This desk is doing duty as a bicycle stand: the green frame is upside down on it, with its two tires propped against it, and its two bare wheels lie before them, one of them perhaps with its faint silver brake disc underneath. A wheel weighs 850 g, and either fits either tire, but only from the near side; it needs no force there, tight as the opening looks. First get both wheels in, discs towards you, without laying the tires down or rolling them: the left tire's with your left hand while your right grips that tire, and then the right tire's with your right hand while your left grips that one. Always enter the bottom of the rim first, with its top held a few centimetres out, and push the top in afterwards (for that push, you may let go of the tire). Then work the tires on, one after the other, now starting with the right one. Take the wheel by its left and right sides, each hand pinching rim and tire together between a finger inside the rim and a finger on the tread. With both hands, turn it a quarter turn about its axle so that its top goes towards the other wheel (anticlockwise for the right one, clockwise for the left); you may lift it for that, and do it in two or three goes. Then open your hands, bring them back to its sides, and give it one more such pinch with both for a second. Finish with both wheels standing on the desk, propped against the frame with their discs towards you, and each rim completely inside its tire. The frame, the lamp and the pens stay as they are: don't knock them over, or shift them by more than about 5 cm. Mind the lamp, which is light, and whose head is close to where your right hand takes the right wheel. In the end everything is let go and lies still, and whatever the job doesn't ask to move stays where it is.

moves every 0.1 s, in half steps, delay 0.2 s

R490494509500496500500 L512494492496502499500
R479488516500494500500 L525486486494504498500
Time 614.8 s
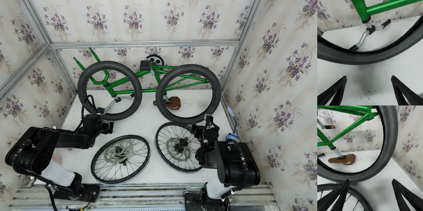C548 R561676380512518598599502488094 L419691392508554584599508486095

R460474532501486498500 L545470472491508496500
R447460544503482497500 L558452466489510494500
R443454549503480497500 L562446466488508493500
R441454548503480497500 L559450462483506494500
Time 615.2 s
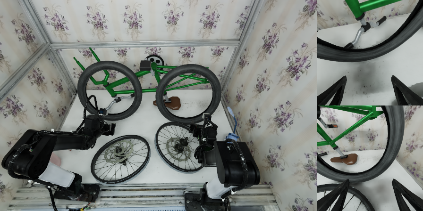C548 R557675384507519598600501492094 L426689388514558580598506479095

R439456548501478496500 L557462457478504496500
R435458548501478496500 L554466452475504497500
R450470537500482496500 L535474464482500497500
R449476534500482496500 L533472463482500497500
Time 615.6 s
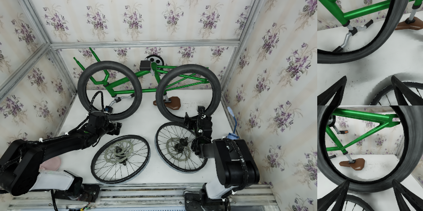C548 R548667392497516599600501503094 L438681382522563575596501471095

R446482535496480494500 L538468461482502497500
R434474544498478495500 L552454458482504496500
R447476533500482496500 L540456468489502496500
R441476527500482496495 L537460465486502497500
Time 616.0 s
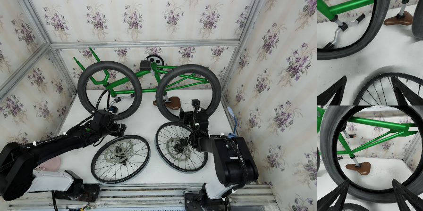C548 R540662398488515598599499512094 L446678376526569567594497466095

R434478522498482493495 L537464458481502499500
R426470526498480493500 L544460457479504499500
R420464519501480492494 L548462452477506498493
R419466512502480490494 L543476448472506500493
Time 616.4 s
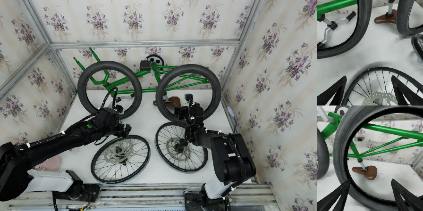C548 R530657402479515597598497521090 L455671370531573560592492462095

R421474507500482489500 L540486445471506502500
R419474500502484490491 L538488444471506502494
R421474494502486488491 L534488444469506503494
R420472491502488488495 L533488446469506503500
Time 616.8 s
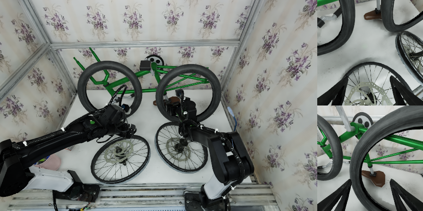C548 R517651403469514594595494532081 L463667362534580550590488458087

R423468490504490489492 L530490443466508504492
R424462491504490489492 L528496436466510506492
R434466493504494489495 L522500440467508507495
R448472496504496489500 L522506431462510509489
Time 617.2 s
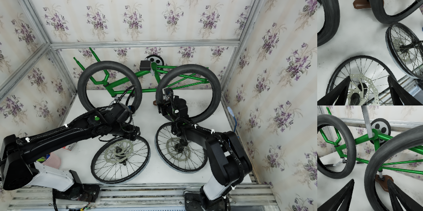C548 R502647400461514591591489540069 L469665354535586536588483455077

R460480498504498491500 L520510424458512510490
R480492501503500493500 L521514416451514511484
R492496505 L518518411448514515489
R500498506 L514518411448514515484
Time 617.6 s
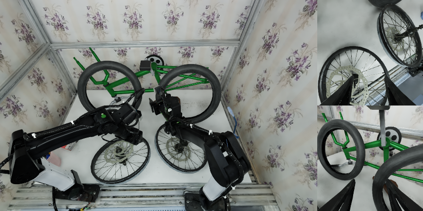C548 R494643398458514590589485544069 L473667345533593517585478453062

R500496506 L510516416452514514489
R500494506 L504508431459510512494
R500494506 L503504441466508511490
R498494506 L504500450471506508490
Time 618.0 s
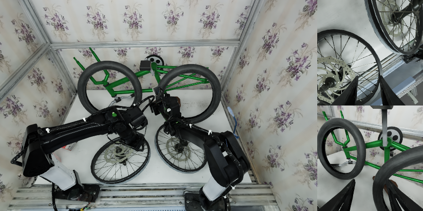C548 R494644398458514590588484544069 L477670334527596493583473452046

R499494504 L502500454474506507494
R497496501 L502500460478506507500
L502500467480504507500
L500498472483504506500
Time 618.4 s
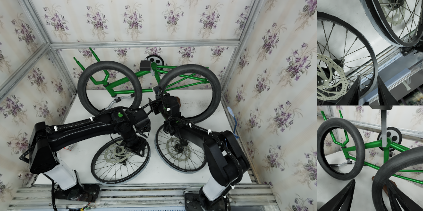C548 R494643399459514590589483543069 L478672328524595481582470452036

L501498475485502505500
L499496474485504505500
L502496473485504505500
L500496478487502506500
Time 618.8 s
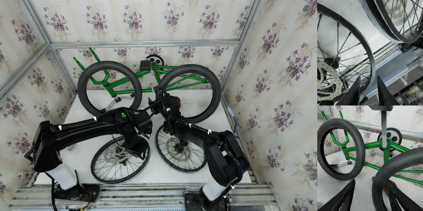C548 R494643399459514590589483543069 L479672325523594476582468452036

L497496484490502505500
L496494488492500504500
L497494490494500504500
L496494492
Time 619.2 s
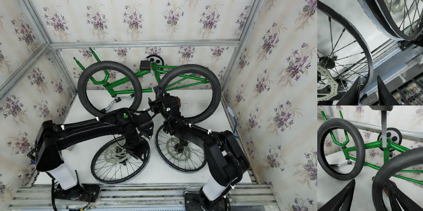C548 R494643399459514590589483543069 L479672324522594472582467453036

L496494492
L496496494
L496498494
L497500497
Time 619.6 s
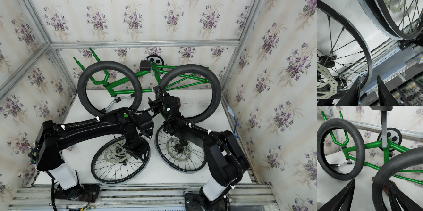C548 R494643399459514590589483543069 L479672323521593471582467453036

hold
hold
hold
hold
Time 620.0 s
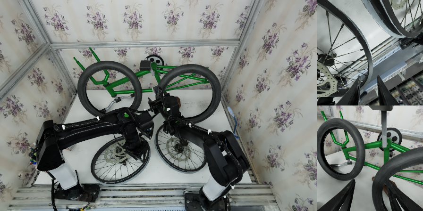C548 R494643399459514590589483543069 L479672322520593470582467453036

L500512496
L496522488499502502500
L497530486
L499534487
L500526494
L501518498
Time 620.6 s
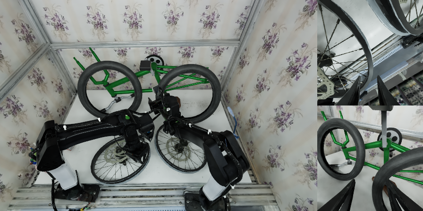C548 R494643399459514590589483543069 L478674320518593469582468452036

L497512501
L496510500
L494512500
L494508498
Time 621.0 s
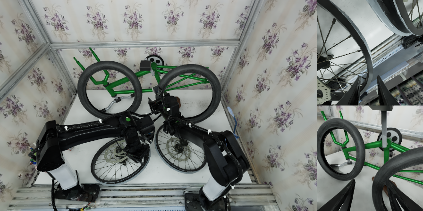C548 R494643399459514590589483543069 L479676320519593469582468452036

L499510497
L503512497
L504518495
L505520493
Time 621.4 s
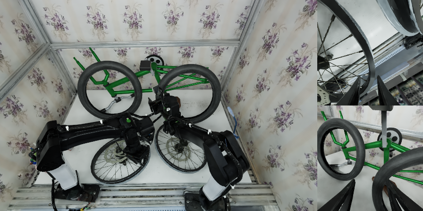C548 R494643399459514590589483543069 L478678320518593469582468453036

L507520494
L508516496
L506516496
L504518495
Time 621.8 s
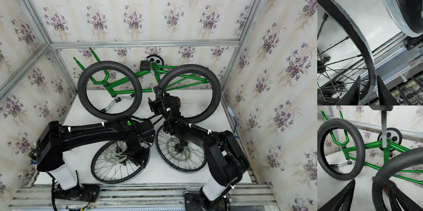C548 R494643399459514590589483543069 L479680319519593470582468453036

L502520494
L502516494
L501512496
L499508497
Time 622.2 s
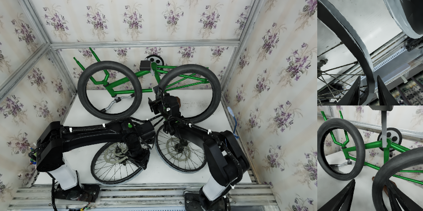C548 R494643399459514590589483543069 L480682318520593470582467453036

L496508499
L494506498
L494506498
L494506498
L496504499
L496502499
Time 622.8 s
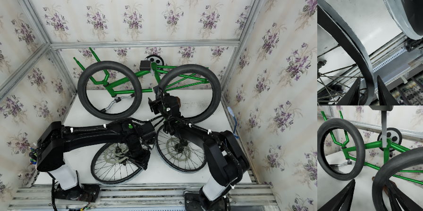C548 R494643399459514590589483543069 L481683318520593470582467453036

L496502499
L496502499
L496502499
L496502499
L496502499
L496502499
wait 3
L498500499500500500464
L498498499500500500464
R493500508 L498486506500498494486
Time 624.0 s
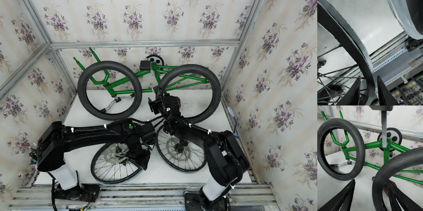C548 R494643399459514590589483543069 L480683318520593469582467453014

R485502516 L497476514500496489486
R466506534500498500500 L491450524498490478486
R452510548500496500500 L487424536496486466490
R463506537 L493426531495486468490
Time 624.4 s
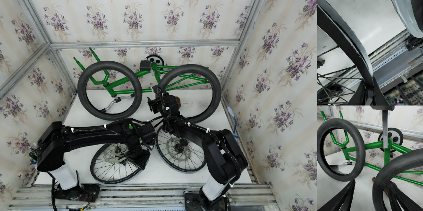C548 R492643402459514590588483543069 L479683318520593469582466453015

R461506541500496500500 L496410528495488462490
R458504544 L493404523494490459490
R458502544502496501500 L493406519494492459490
R453512546500494500500 L486400525495490456490
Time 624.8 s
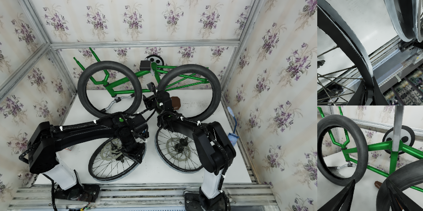C548 R484644410457513589588483545069 L476676324533589469581456461015

R449516549498494499500 L480400525495490456490
R453512544 L482408521496492460490
R460512538496488500500 L476404523496490458490
R467514537493482502500 L472402524496492454490
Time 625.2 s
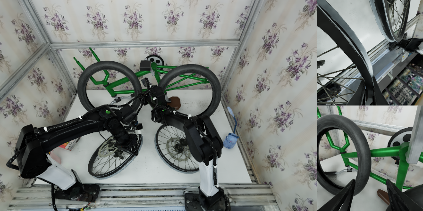C548 R476645419455512589587483546069 L472667330548582469577443470015

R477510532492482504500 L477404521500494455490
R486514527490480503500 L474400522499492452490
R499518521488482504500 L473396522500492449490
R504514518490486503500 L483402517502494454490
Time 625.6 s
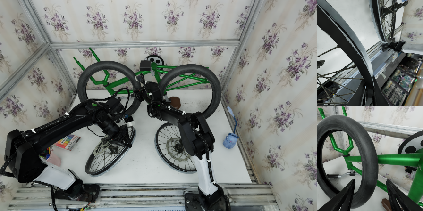C548 R470645423447513584582484554069 L465660334559575470572434478015

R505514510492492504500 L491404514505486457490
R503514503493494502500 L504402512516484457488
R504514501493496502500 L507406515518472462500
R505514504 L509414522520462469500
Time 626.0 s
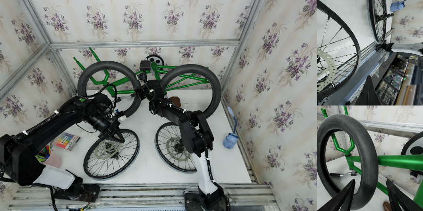C548 R470646425443514581580486559069 L461652336571565473564424487000

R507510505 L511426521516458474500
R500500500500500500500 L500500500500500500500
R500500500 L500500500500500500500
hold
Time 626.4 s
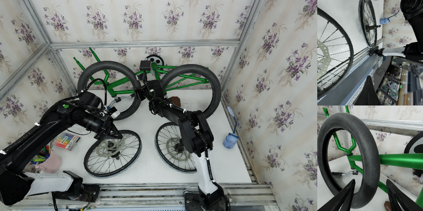C548 R470647425442515580579488560069 L460644336579560488559420493000

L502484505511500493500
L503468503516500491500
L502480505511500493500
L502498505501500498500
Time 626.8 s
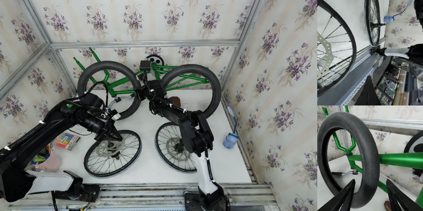C548 R470647425442515580579488560069 L459648336577562483563422497000

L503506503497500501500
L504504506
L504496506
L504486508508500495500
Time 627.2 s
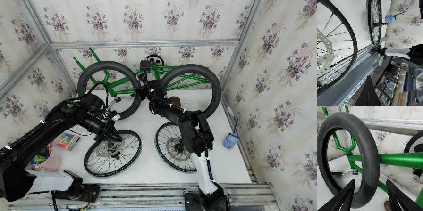C548 R470647425442515580579488560069 L459650335575564480565424501000

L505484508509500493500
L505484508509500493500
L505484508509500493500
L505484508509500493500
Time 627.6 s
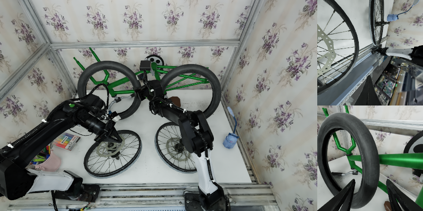C548 R470646425441515580579488560069 L459651335574564480565424501000

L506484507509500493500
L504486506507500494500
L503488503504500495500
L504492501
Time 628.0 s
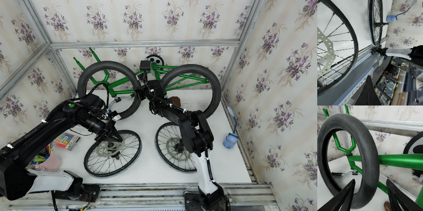C548 R470646425441514580579487560069 L459650336575563482564423499000

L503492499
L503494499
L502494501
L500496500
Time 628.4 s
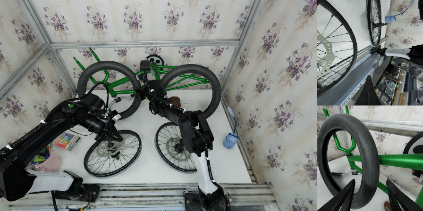C548 R470646425441514580579487560069 L460649336576563482563423499000

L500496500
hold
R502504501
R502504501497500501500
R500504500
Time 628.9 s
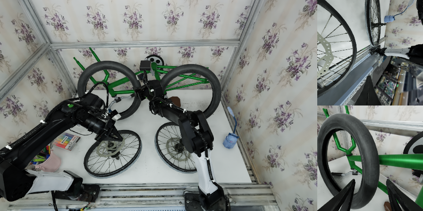C548 R470646425441514580579487560069 L460649336576562482563422499000

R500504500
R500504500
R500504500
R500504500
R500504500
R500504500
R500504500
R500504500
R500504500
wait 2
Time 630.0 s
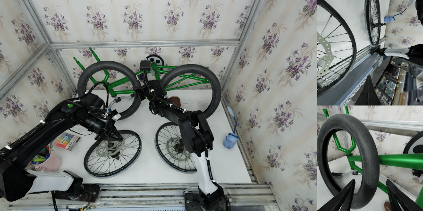C548 R470646425441514580579488560069 L460649336576562482563422499000

hold
L503506503500502504514
L505512504501502509506
L512528509499504519506
L517548513499506532500
L521564518497508542510
L519572522500508547507
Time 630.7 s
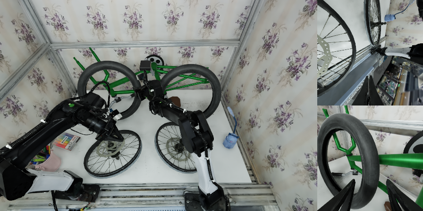C548 R470646425441515580579488560069 L462650336573566479567425496007

L516576525501506549511
L514576525502506552507
L511574523500504551511
L507568522501504548508
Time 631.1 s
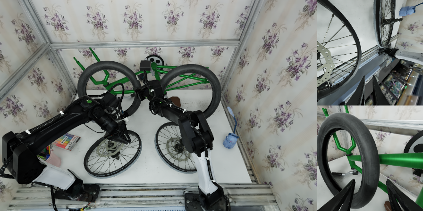C548 R470647425441515580579488560069 L468660338553580473582443491022

L502558518502502541500
L497550514502502535506
L495542513501502530506
L494540511500502528500
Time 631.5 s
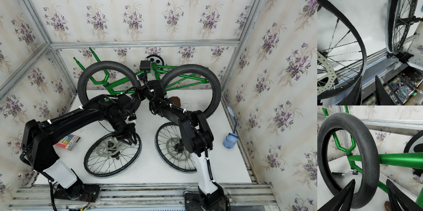C548 R470647425441515580579488560069 L471666340540587473589455488031

L495538509499502525500
L493536506499502525500
L492530505499500521500
L492528505499500521500
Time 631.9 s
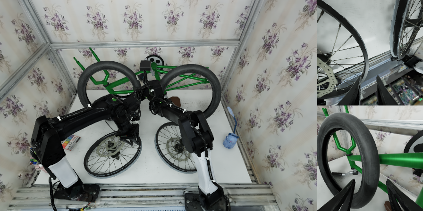C548 R470647425441515580579488560069 L472670341532591473592463486033

L493530506499500521500
L494528504499502519500
L490526503498500516500
L487522501499500515500
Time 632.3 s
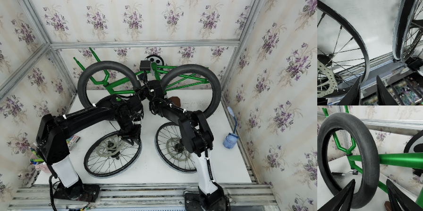C548 R470647425441515580579488560069 L473672342528592472593468485033

L487518501500500513500
L489518502500500511500
L489518502498500510500
L491516501499500508500
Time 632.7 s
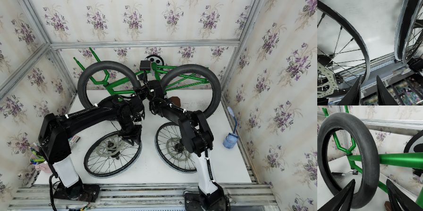C548 R470647425441515580579488560069 L472672342526593473594469485033

L494512500497500507500
L496506499
hold
hold
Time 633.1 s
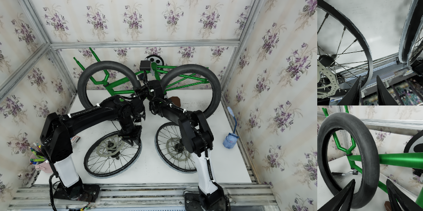C548 R470647425441515580579488560069 L471674342522593472595473485033

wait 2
L501508492
L502518484500502500500
L503528482
L502530484
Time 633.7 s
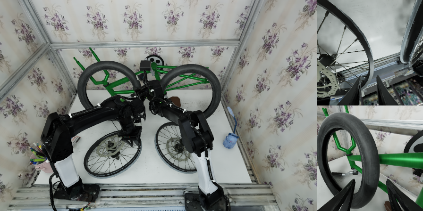C548 R470647425441515580579488560069 L471675341521593471595474485033

L502518494
L503508499504500495500
L502502501504500495500
hold
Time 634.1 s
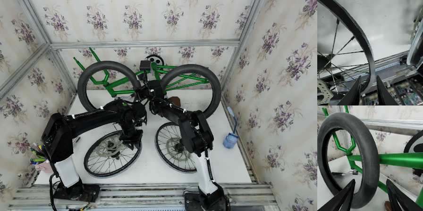C548 R470647425441515580579488560069 L472678340520593470595474484033

hold
L497500497
L498504495
L502508494
